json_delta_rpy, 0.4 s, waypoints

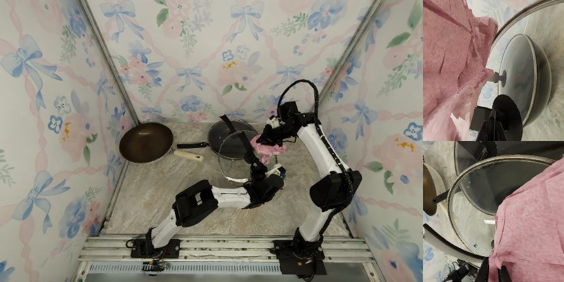R 402 -153 246, 25 54 -80, -13 -81 -58, 8. L 333 -132 186, 99 4 -11, -10 -14 -98, 6. Camera -118 78 882, 63 -1 -77, 1 -100 1

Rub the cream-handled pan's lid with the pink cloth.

{"right": {"position": {"x": -6.5, "y": -55.4, "z": 26.9}, "rotation": {"roll": -4.2, "pitch": -5.1, "yaw": 0.0}, "grip": 0.00}, "left": {"position": {"x": 0.7, "y": 17.6, "z": 11.2}, "rotation": {"roll": 2.8, "pitch": 1.6, "yaw": 0.2}, "grip": 0.00}}
